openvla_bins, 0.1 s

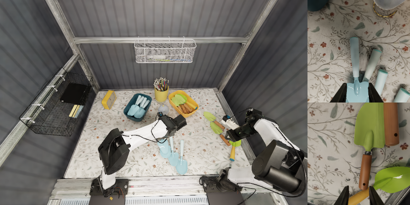R 474 217 737, -12 50 86, 93 -25 28, 34. L 53 190 741, -10 28 95, 97 -20 16, 35. Camera 799, -1 -63 -78

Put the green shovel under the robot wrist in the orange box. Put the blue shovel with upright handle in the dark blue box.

128 130 130 128 128 128 94 128 129 130 129 128 128 100
